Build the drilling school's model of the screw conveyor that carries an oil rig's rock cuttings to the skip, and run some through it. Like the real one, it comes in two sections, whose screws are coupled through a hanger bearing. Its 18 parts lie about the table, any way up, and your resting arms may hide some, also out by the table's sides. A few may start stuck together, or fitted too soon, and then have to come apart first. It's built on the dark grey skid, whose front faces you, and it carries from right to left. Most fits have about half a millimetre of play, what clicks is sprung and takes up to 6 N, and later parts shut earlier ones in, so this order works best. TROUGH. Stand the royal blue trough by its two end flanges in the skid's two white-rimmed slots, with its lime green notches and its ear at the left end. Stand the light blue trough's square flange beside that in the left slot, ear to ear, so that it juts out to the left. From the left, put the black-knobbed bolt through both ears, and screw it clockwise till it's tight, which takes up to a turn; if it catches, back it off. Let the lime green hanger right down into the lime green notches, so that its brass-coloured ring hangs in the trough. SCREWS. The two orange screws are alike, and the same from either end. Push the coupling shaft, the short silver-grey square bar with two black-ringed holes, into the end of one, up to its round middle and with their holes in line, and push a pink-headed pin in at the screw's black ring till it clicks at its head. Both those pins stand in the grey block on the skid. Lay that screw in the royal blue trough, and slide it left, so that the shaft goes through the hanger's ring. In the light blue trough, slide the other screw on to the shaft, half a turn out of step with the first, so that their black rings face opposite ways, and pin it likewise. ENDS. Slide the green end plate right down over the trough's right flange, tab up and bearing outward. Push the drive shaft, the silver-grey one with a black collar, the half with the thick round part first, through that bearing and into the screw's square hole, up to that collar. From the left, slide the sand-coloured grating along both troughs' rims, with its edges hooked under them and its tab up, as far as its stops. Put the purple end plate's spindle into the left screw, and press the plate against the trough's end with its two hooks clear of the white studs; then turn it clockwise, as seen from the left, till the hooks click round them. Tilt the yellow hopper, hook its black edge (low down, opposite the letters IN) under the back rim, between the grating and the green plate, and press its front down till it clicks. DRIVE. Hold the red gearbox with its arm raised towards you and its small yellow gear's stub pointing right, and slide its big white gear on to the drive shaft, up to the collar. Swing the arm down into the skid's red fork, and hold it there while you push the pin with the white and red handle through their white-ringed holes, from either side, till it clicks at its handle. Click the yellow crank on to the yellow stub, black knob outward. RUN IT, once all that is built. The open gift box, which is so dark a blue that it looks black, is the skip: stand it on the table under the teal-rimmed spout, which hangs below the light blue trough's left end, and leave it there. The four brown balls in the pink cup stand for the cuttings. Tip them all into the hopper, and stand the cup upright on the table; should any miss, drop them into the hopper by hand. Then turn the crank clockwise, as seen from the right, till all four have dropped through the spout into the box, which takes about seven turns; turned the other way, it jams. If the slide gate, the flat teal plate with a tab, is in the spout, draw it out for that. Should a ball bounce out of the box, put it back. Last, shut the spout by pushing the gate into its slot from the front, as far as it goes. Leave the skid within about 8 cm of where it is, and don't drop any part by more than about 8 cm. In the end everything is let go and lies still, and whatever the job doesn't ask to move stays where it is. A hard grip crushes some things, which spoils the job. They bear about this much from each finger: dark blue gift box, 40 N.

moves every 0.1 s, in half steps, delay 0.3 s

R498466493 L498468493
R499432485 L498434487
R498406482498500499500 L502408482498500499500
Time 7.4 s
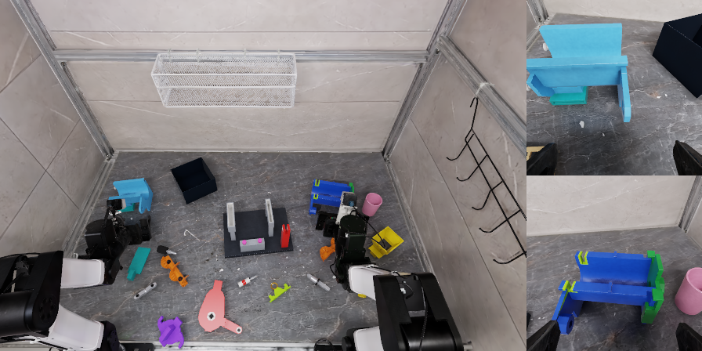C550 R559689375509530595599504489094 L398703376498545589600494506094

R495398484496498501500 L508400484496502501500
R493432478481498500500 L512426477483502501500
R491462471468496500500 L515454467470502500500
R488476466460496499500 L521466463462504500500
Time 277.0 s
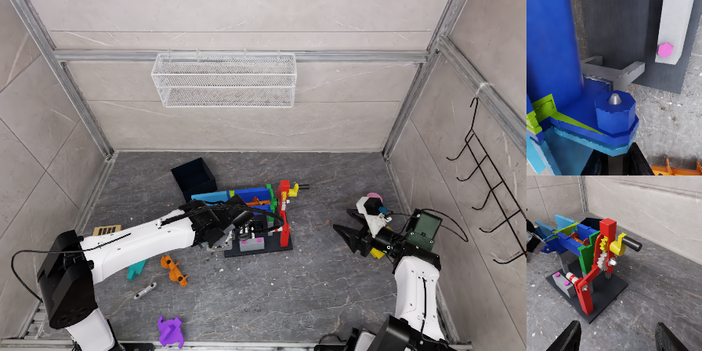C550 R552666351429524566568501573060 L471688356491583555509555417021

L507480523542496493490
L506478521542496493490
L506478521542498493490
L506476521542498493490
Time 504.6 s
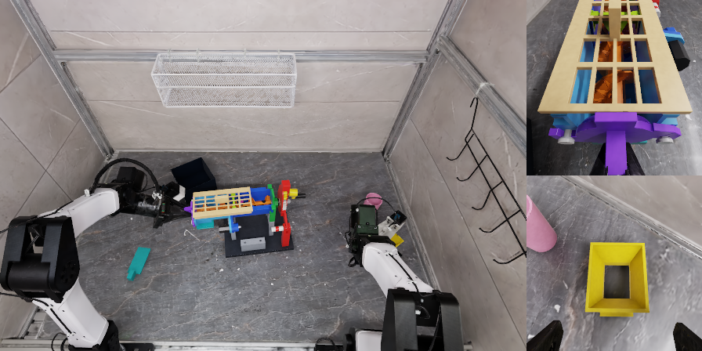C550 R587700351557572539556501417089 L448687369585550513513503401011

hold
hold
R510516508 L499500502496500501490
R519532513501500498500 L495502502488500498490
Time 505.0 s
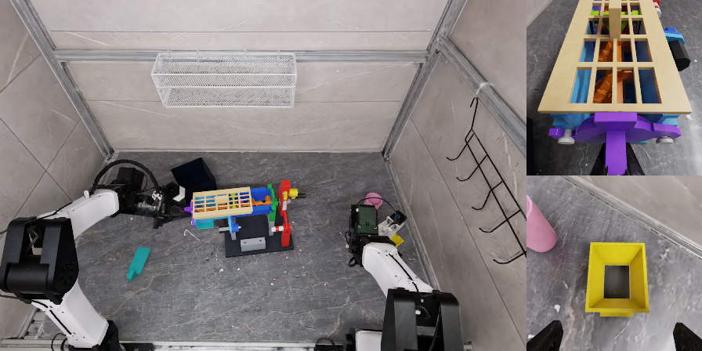C550 R587700351557572539556501417089 L448687369585550514514504401011

R524542517 L495502502488500498519
R524544517 L495502502490500499520
R522532522 L496504501488498498516
R521526526504496499500 L487522494478494503500
R513520519 L472514490478494503500
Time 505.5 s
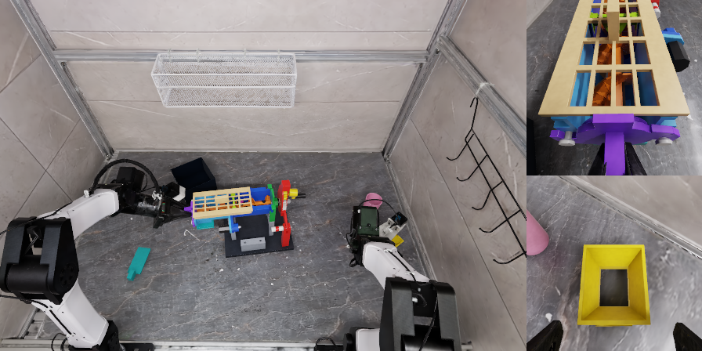C550 R590704351558572538555500416089 L448686370586549514512507401021

R506514513 L460508488478494503500
R502508507 L454504486476494502500
R501508503 L455514483473492504500
R502510501 L458520479471492505500
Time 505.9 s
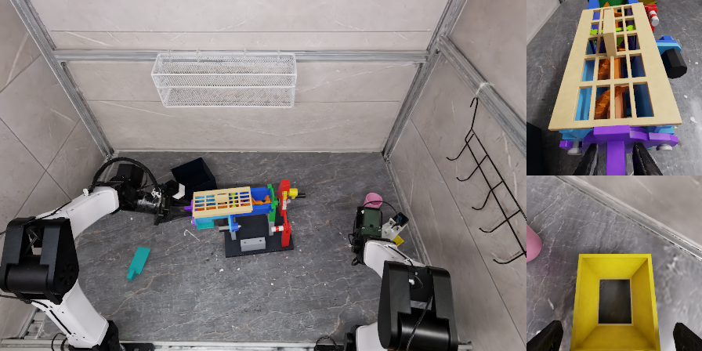C550 R593707354558572538555500416089 L449684370586548514511510401030

R501510498 L462524476471492505500
R501510498 L460520480471492505500
R499506497 L463522483473492505500
L466520482473492505500
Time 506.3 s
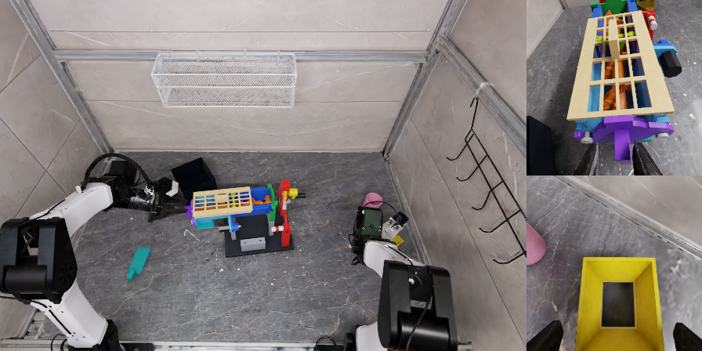C550 R593707355558571540556501417089 L445680370587547515510512401030

L467522480471492505500
L462522481471492505500
L464522481472492503500
L470524483472492503500
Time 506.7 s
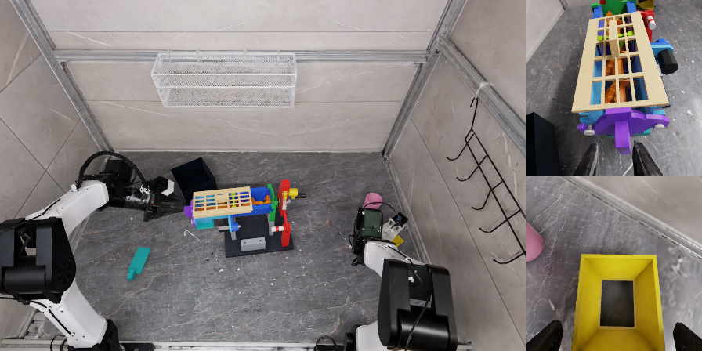C550 R593708354557572540556501417089 L443679370587547515510513401030

L477530481470492502500
L479530482469492504500
L478530484469492504500
L480530485469492504500
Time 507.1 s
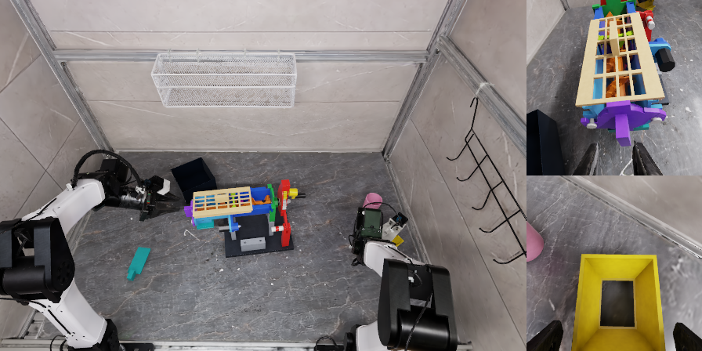C550 R593708354557572540556501417089 L441678370587547515510513401030

L481532487472492503500
L488530485475494504500
L492522487482496504500
L497514490488498504500
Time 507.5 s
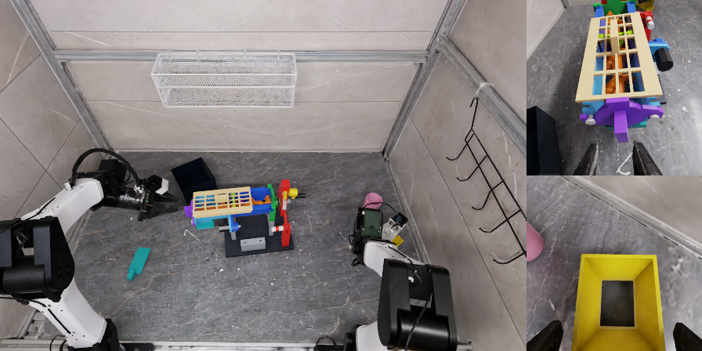C550 R593708354557572540556501417089 L439678370587547514511509401030

L498508493493498502500
L499506497
hold
hold
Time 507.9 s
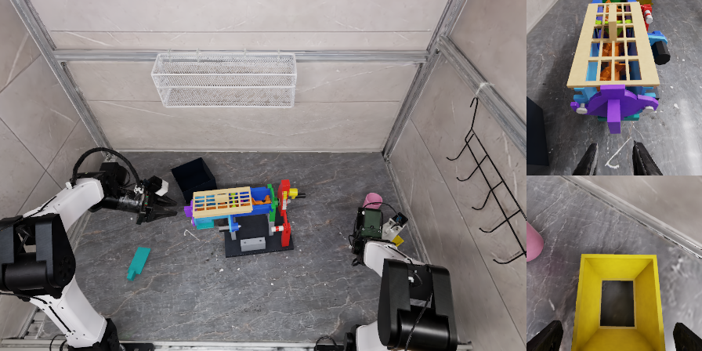C550 R593708354557572540556501417089 L438681368586550512513501401030

R500500500500500500460
R500500500500500500460
R500500500500500500460
R500500500500500500460
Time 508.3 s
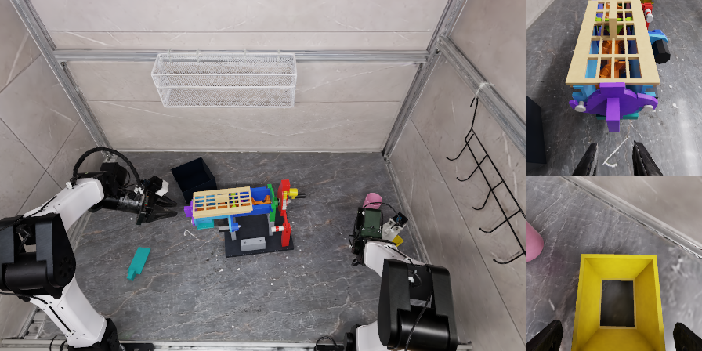C550 R593708354557572540556501417081 L438681368586550512513500401030

R500500500500500500460
R500500500500500500460
hold
hold
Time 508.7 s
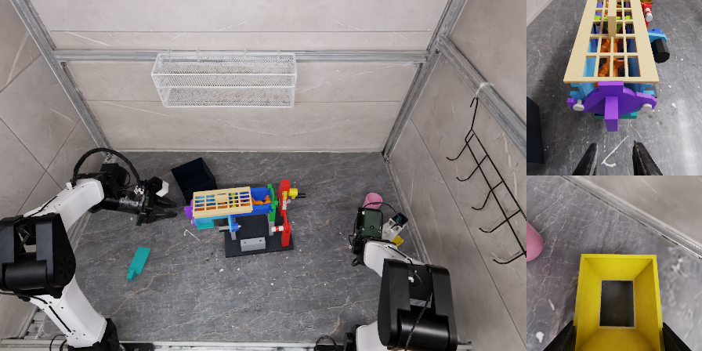C550 R593708354557572540556501417063 L438682368586550511513499401030

hold
hold
R497476501 L503488528498492506500
R493454502500498500490 L508478558496482511500
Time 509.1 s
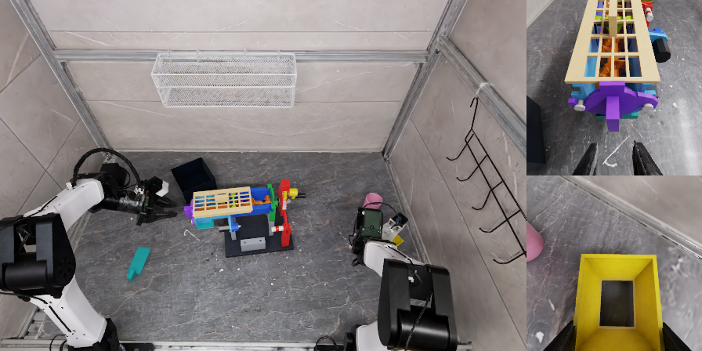C550 R593708354557572540556501417063 L438682368586550512513500401030

R490438503 L510472575497478516500
R471422516505490498490 L511480586496474518500
R454418522507482498490 L511500586494472517500
R437420525505476498490 L508514587492470518500
R454440518503482497490 L506512570493476514500
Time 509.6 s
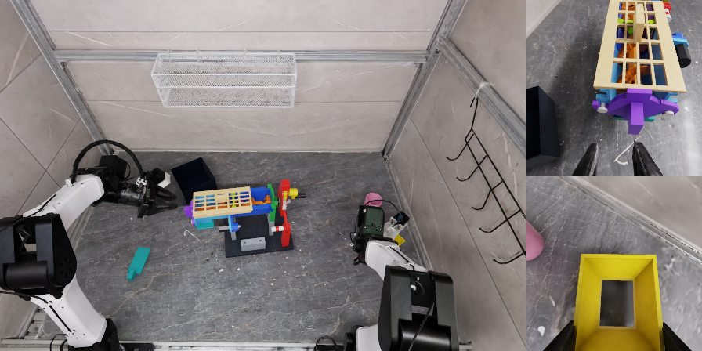C550 R593704354557572539557500417063 L438679375582554518521500402030

R451440519503480497490 L505518567497478514500
R445440517504478495490 L505528567500480513500
R431426523506472496490 L507542572499480515500
R445430524508478494490 L508534564502484513500
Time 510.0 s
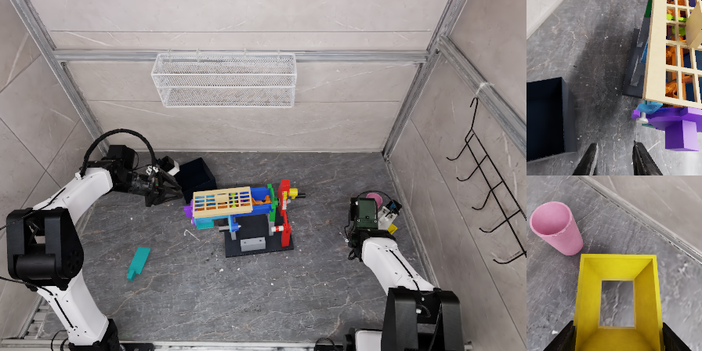C550 R585695357553571546565502424063 L439681385576561524533496406030

R450430523508480494490 L508526556504486512500
R446432522508478496490 L505518553508486509500
R435424524508474494490 L507520555508486509500
R449428520510478495490 L507516549508490507500
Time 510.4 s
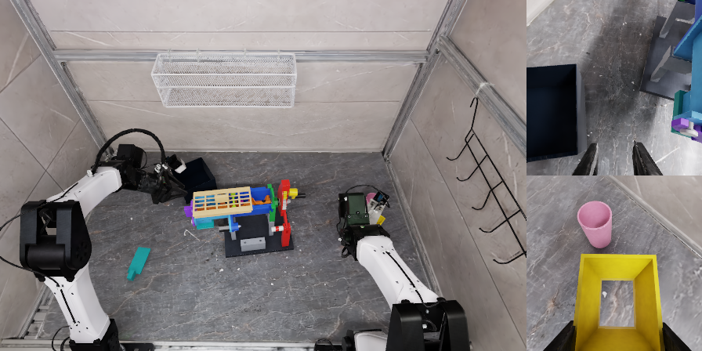C550 R575688359547570554574502433063 L439689391570566527541494409030

R447428520510478495490 L508522549508490509500
R445428519508478496490 L510522552508490509500
R430420525508472494490 L512526557508488509500
R444430521508478496490 L510520550508490509500
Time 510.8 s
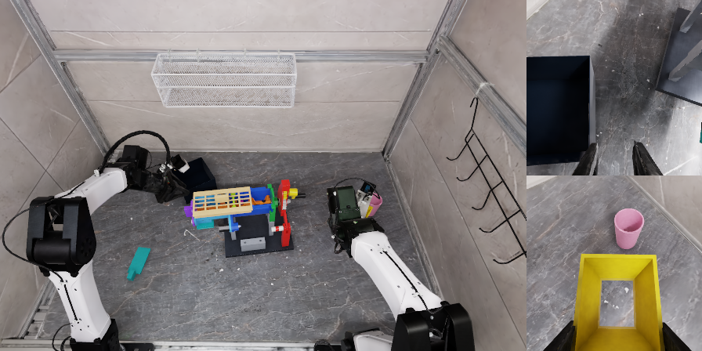C550 R566682362540569560582502443063 L439694396566569530547494412030

R445436519508478496490 L510506539508494507500
R443440519504476495490 L507492530509498503500
R428432524506472496490 L508484526511500504500
R442440522505476498490 L509486522509500503500
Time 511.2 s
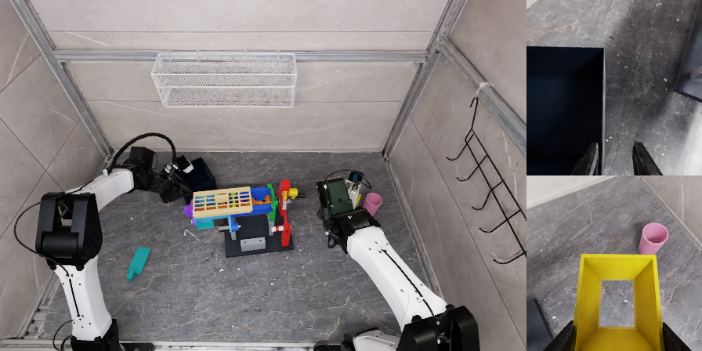C550 R557673365534567567588503453063 L439700400562571532551494414030

R440442520505476498490 L509488522509500503500
R439442519505474498490 L509488522510500501500
R424434525506470496490 L509488518508500501500
R436440520507474498490 L507496511
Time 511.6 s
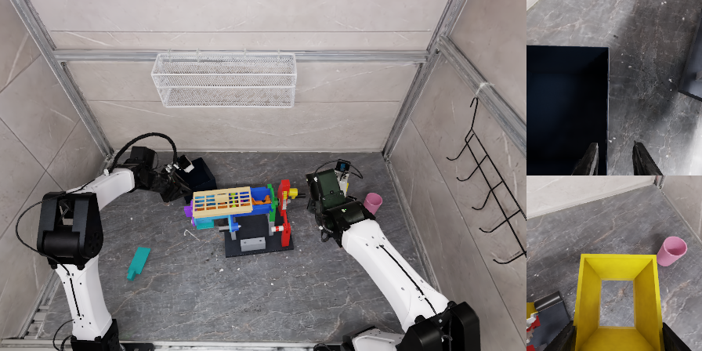C550 R548665368526565572593502464063 L439700401561572533552496415030

R437440519507474498490 L502500505
R435440518505472498490
R423432522505468498490
R436440520507474498490
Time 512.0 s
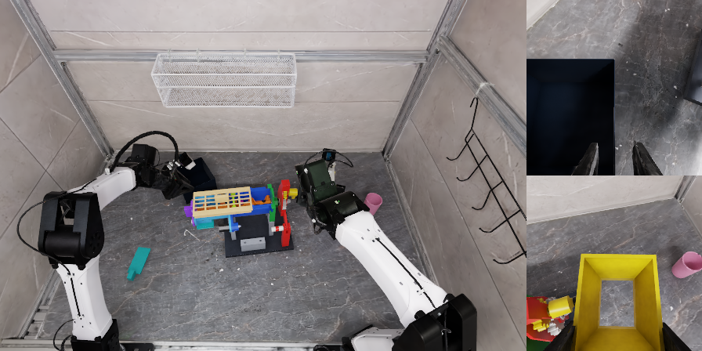C550 R539658371518563575597501476063 L440698404561571536552499415030

R435444518505474498490
R431444517503472497490
R417436520504468499490
R432444515504474499490
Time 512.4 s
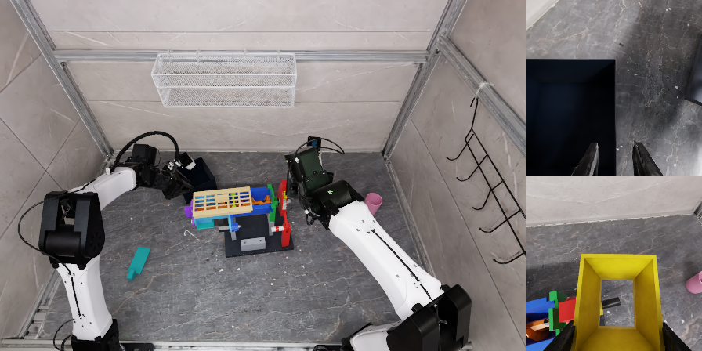C550 R530651374510562578599500487063 L440699404561571536552499415030

R427464509498474499490
R418482506490474499490
R404492508485472499490
R412520497478478501490
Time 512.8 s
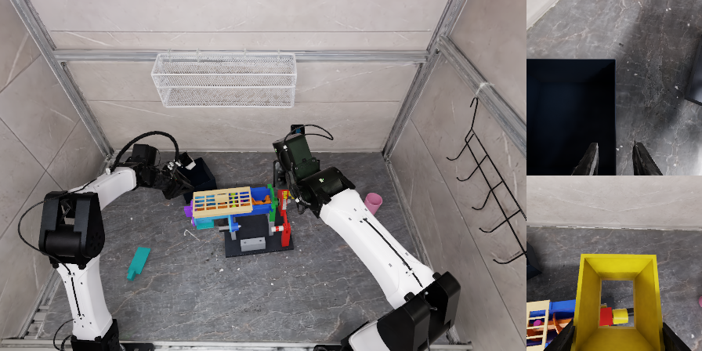C550 R520644377500561579600499500063 L440699404561571536552499415030

R431540487475486500490
R447550482472492501490
R457546483476498502490
R465534486482500504490
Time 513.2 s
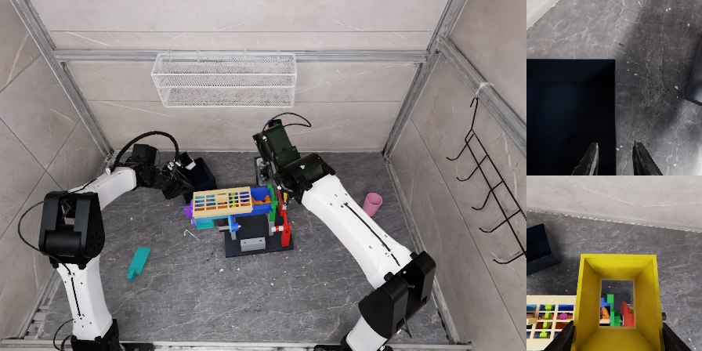C550 R508644379493566575599498511063 L440699404561571536552499415030

R470522488485502506490
R474514491489502507490
R475508493492500506490
R477506494494500506490
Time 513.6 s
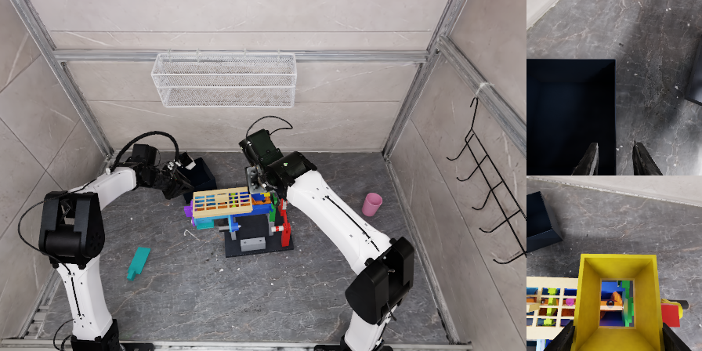C550 R502655376493577563599497514063 L440699404561571536552499415030

R476504496496500507490
R474502495496500507490
R474502495496500505490
R476502496496500505490
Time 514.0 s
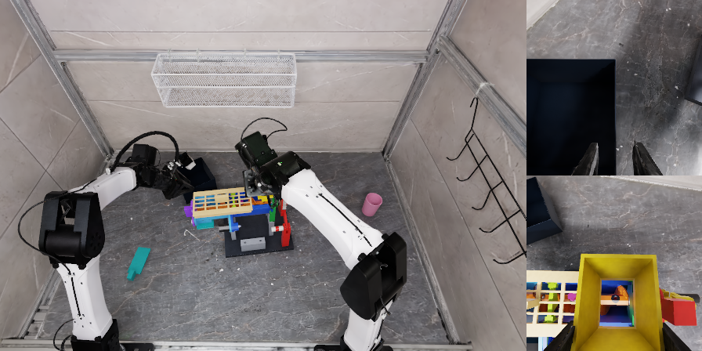C550 R501659375494581559599498513063 L440699404561571536552499415030

R479498499
R483492501
R485488501
R485486501
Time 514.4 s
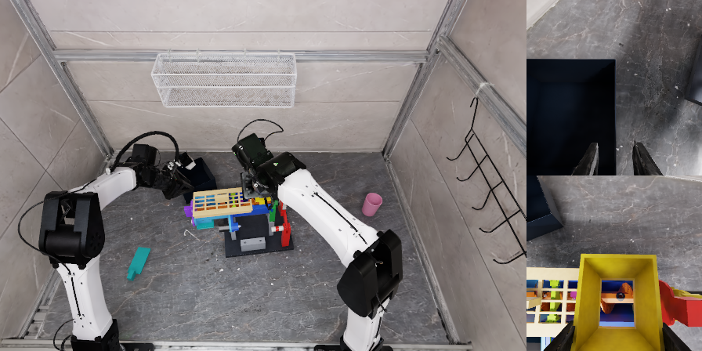C550 R499661375494582556599499512063 L440699404561571536552499415030

R485486499
R485488499
R487490500
R492496499
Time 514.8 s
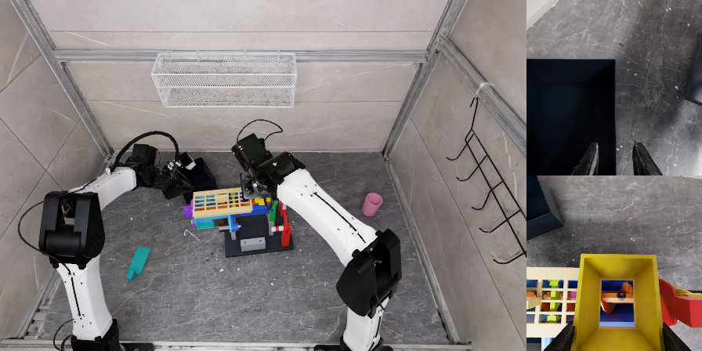C550 R499661375494583556599499512063 L440699404561571536552499415030

R496498501
hold
hold
hold
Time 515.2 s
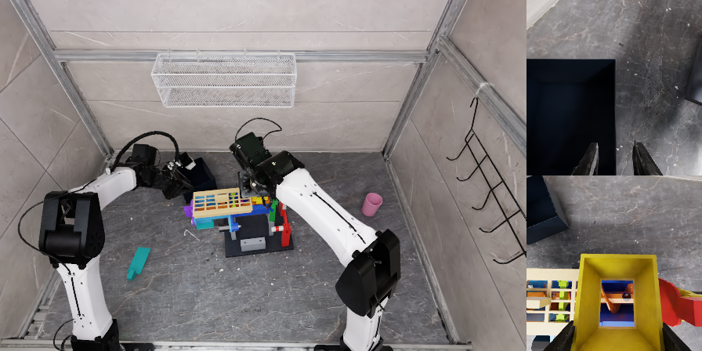C550 R498660375492582557599501513063 L440699404561571536552499415030

hold
R506504508
R512506515
R512506515
R508512513
R508516513
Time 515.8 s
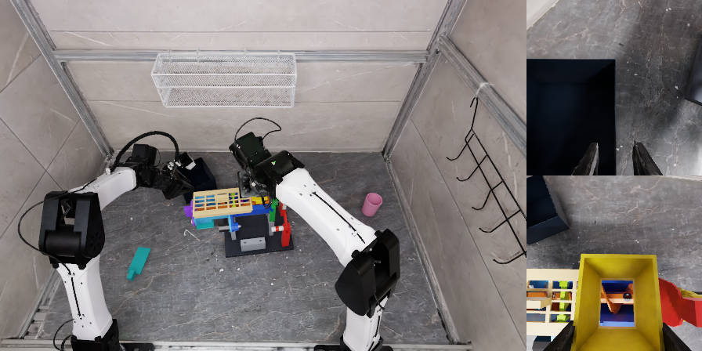C550 R497660375492582556599501513063 L440699404561571536552499415030

R506518513
R508524509
R510524508501500498490
R511524506
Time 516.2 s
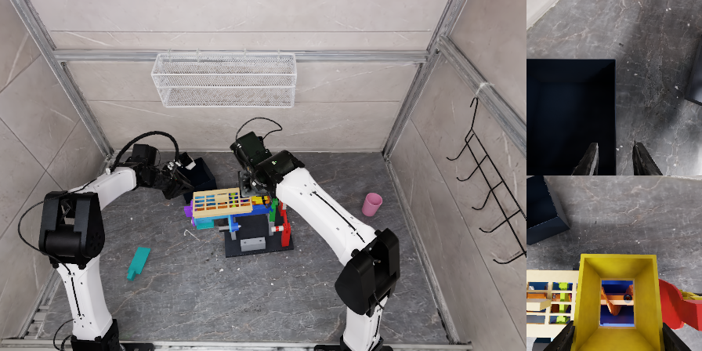C550 R497661375491582556599502513063 L440699404561571536552499415030

R511516506
R510506508
R511500506
R511498506
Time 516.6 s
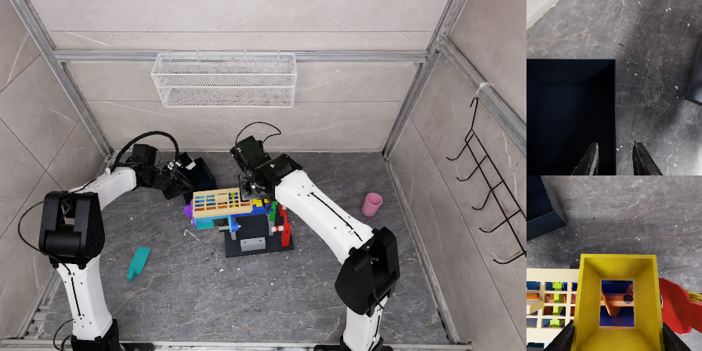C550 R497664375492583555599501513063 L440699404561571536552499415030

R511498506
R511498504
R509496503
R507494498
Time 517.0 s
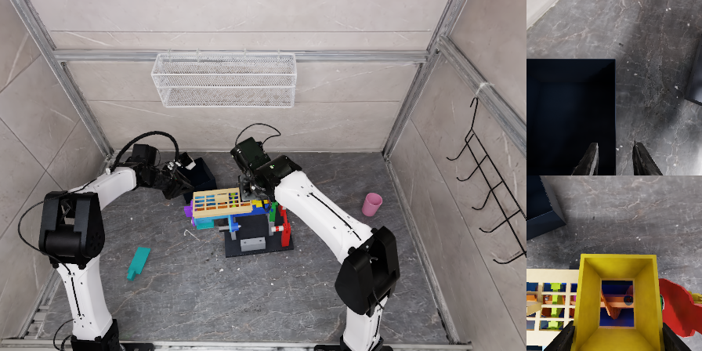C550 R497665375492583555599501513063 L440699404561571536552499415030

R506494496
R504494495
R503492497
R503494499
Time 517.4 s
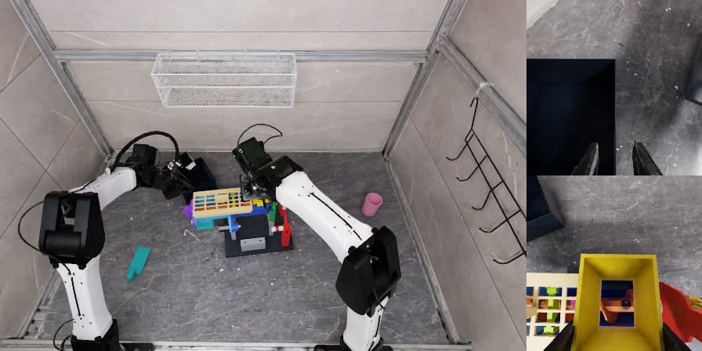C550 R498666377492582556599501512063 L440699404561571536552499415030

hold
hold
hold
hold
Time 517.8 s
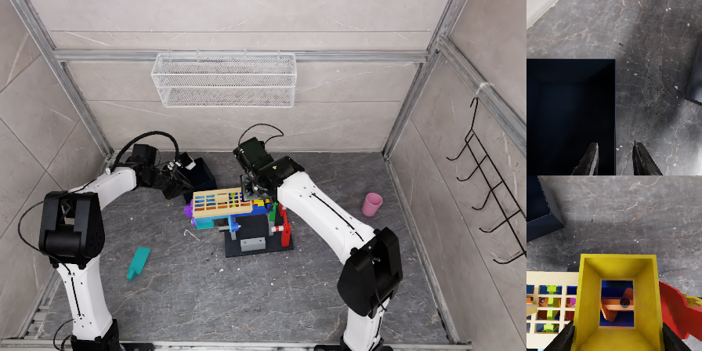C550 R499665376492582556599501513063 L440699404561571536552499415030

R498502499
R498504499
R500506500498500499490
R501510498
R498510493
R496510488
R494506485
R494500485
R498500487
R496502486
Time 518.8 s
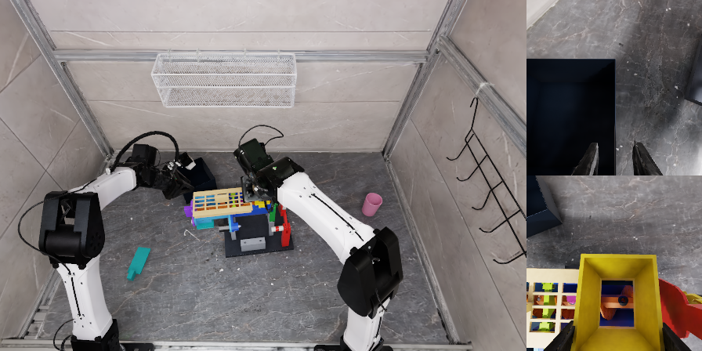C550 R499666375493583555599500513063 L440699404561571536552499415030

R496502488
R492502491
R494502494
R494502494
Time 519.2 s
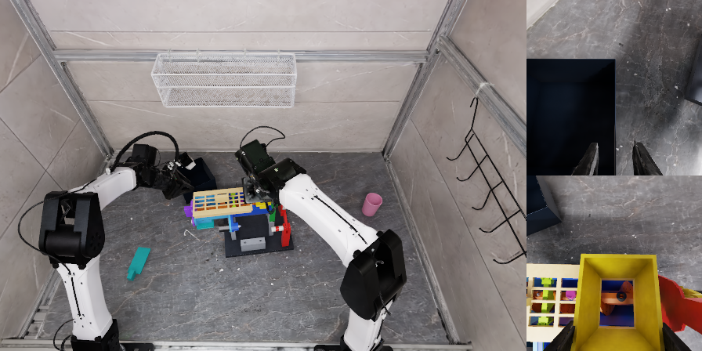C550 R500666374492583555599500513063 L440699404561571536552499415030

R494502494
R494502494
R494502494
R494502494
R496502494
R496502494
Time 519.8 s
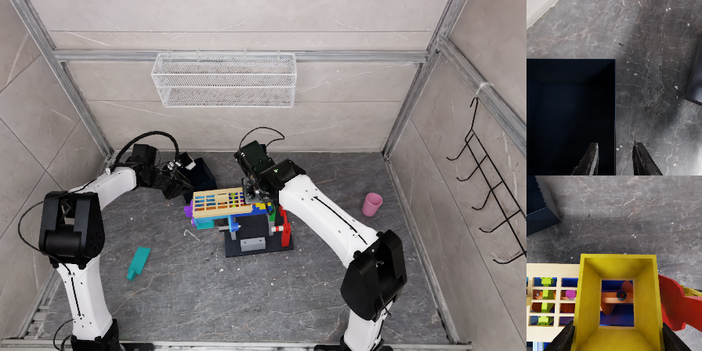C550 R500666374493583556599500512063 L440699404561571536552499415030

R496502494
R496500494
R498502495
hold
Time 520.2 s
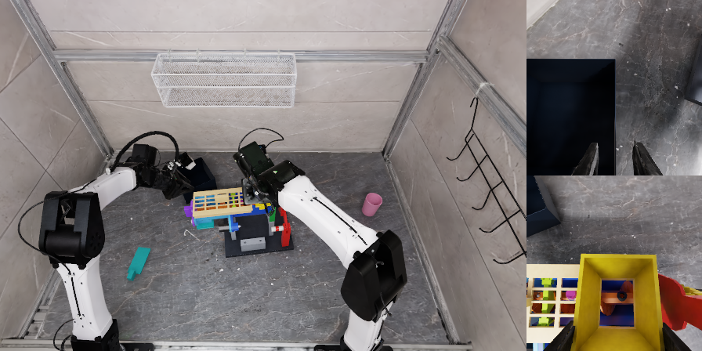C550 R499666374493582556599500511063 L440699404561571536552499415030

hold
R498500499506498502490
R496500501513498505490
R496502501518500504490
R496502501518500502490
R496504501518500502490
R496504501520500503490
R496506501520500503490
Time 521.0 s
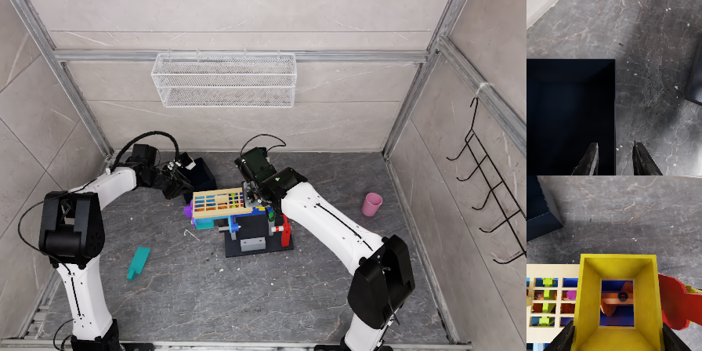C550 R500666373492579561599501512063 L440699404561571536552499415030

R495506502518500502490
R497514501513498498490
R498518499510498497490
R499520497506498496490
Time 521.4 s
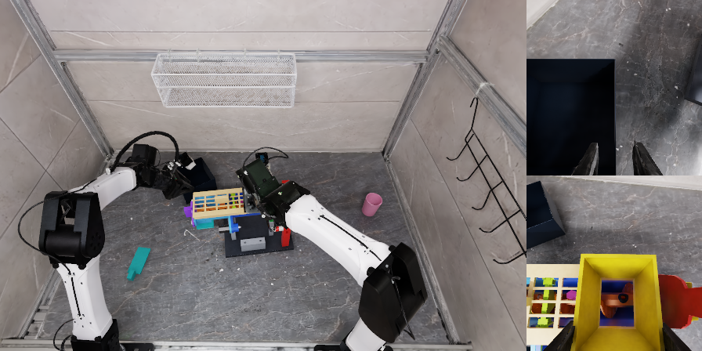C550 R500667371491573568599502511063 L440699404561571536552499415030

R499518496
R501510504497498497490
R502502511493500496490
R502500511492500497490
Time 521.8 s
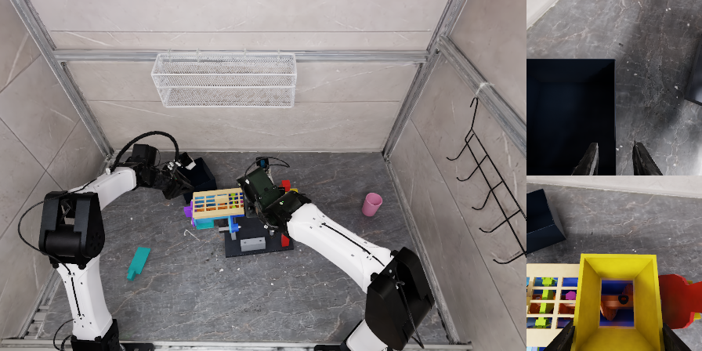C550 R500668371491569572599502511063 L440699404561571536552499415030

R502502511493500496490
R501504511
R501506511
R502506511
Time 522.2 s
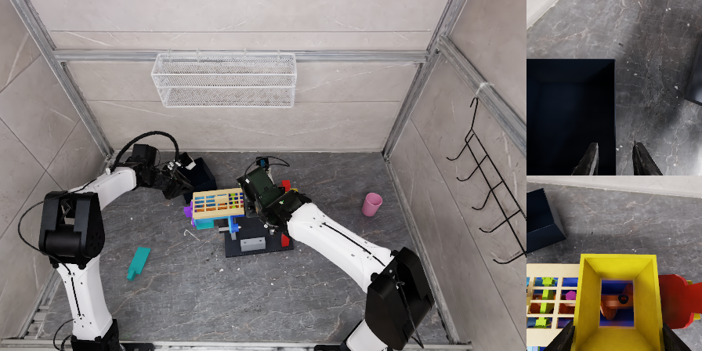C550 R500668371490569571599502512063 L440699404561571536552499415030

R502506511
R501506511
R501506509
R502504507
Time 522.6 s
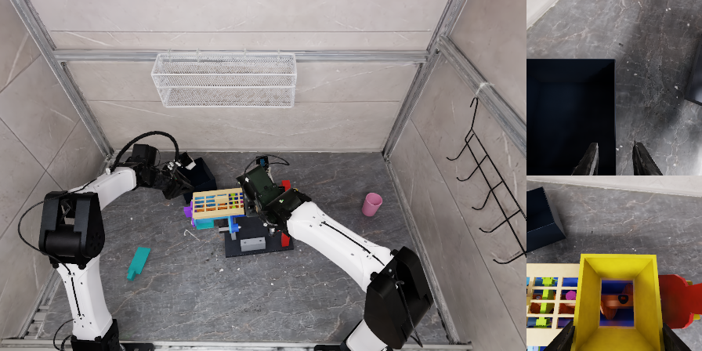C550 R500668371491570571599502512063 L440699404561571536552499415030

R500504506
R501504504
R499502504
hold
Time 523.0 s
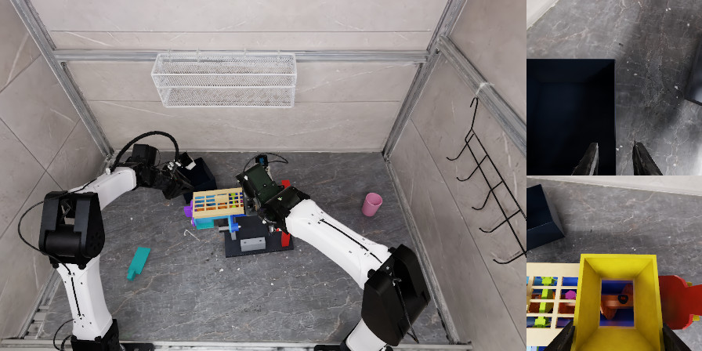C550 R500668372491571570599501512063 L440699404561571536552499415030

hold
R496502499506500502490
R494504494508498501490
R498512493506498500490
R502518488503498497490
R505524485498498495490
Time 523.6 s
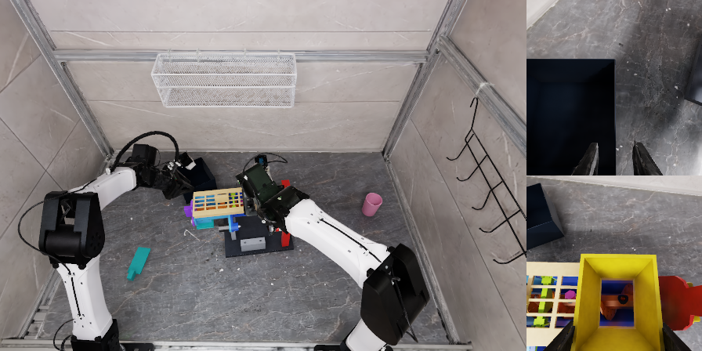C550 R500669372491571570599500512063 L440699404561571536552499415030

R506532483492498493490
R509540480488498492490
R510546476487498489490
R510546478487498489490
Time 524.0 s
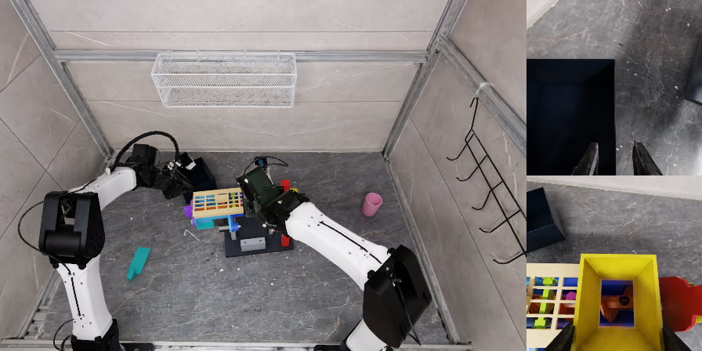C550 R499669372491569572599500512063 L440699404561571536552499415030

R510546478487498489490
R508534482490498492490
R506522487496500494490
R503512491499500497490
R501502496503500499490
R499502496
R499502496
R499502496
R499502496
R499502496
R499502496
R501502496
R501502496
R501502496
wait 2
